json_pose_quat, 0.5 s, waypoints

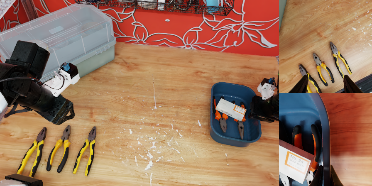R 386 -354 39, 26 14 -96, -9 -98 -17, 9. L 230 257 186, 36 -18 -92, -46 -89 -1, 61. Camera -109 1 724, 62 7 -78, 13 -99 1
{"right": {"position": [0.386, -0.354, 0.039], "rotation": [0.079, -0.987, 0.056, -0.126], "gripper": 0.009}, "left": {"position": [0.230, 0.257, 0.186], "rotation": [0.045, 0.950, -0.235, 0.200], "gripper": 0.061}}

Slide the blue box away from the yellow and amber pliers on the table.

{"right": {"position": [0.385, -0.357, 0.051], "rotation": [0.080, -0.987, 0.051, -0.128], "gripper": 0.027}, "left": {"rotation": [0.045, 0.950, -0.235, 0.201]}}
